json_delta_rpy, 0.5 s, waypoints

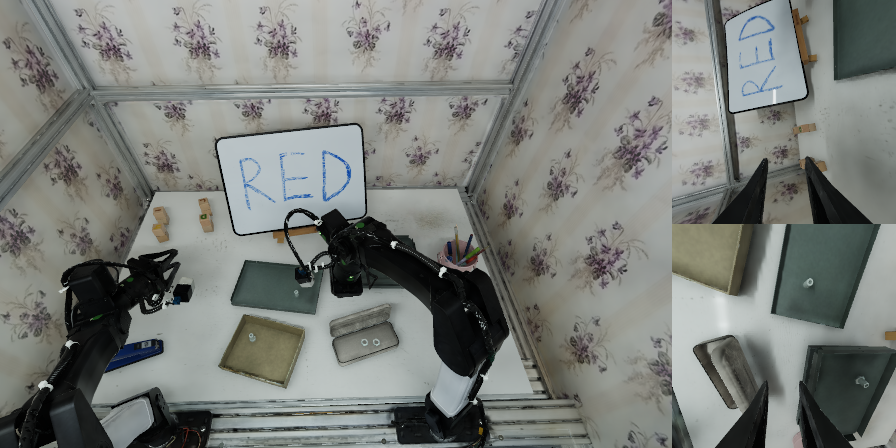R 278 -87 124, 11 17 -98, 99 6 12, 28. L 326 307 191, 87 -41 -27, -26 10 -96, 34. Camera -146 -66 863, 65 -2 -76, -2 -100 0

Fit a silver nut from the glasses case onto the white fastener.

{"right": {"position": {"x": -100.3, "y": -93.1, "z": 10.4}, "rotation": {"roll": -4.6, "pitch": -9.2, "yaw": 11.5}, "grip": 0.31}, "left": {"position": {"x": -0.1, "y": 0.0, "z": -0.2}, "rotation": {"roll": 0.0, "pitch": 0.1, "yaw": 0.0}}}
